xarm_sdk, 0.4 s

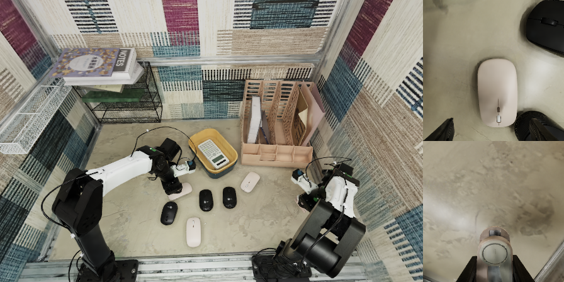R 205 -427 90, 23 13 -97, 48 -88 -1, 33. L 307 84 78, 8 -21 -97, -93 -37 0, 75. Camera -115 -65 875, 63 -1 -78, -3 -100 -1
right.set_servo_cartesian([204.7, -427.3, 89.8, -179.5, -15.2, 28.7])
right.set_gripper_position(302)
left.set_servo_cartesian([307.2, 84.2, 77.7, 179.8, -13.2, -68.4])
left.set_gripper_position(693)

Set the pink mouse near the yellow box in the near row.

right.set_servo_cartesian([235.9, -384.3, 101.3, -179.7, -14.9, 32.2])
right.set_gripper_position(0)
left.set_servo_cartesian([300.5, 80.6, 30.6, 179.8, -12.6, -64.5])
left.set_gripper_position(701)
